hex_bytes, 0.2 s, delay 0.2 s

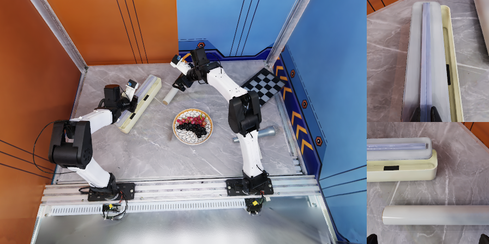R -30 752 644, -64 68 35, 49 1 87, 94. L -257 805 568, 29 61 74, 88 14 -46, 11. Camera 900, -1 88 47, 100 1 0

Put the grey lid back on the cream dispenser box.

8008008008008008000007CF8478387F98047FFFFF
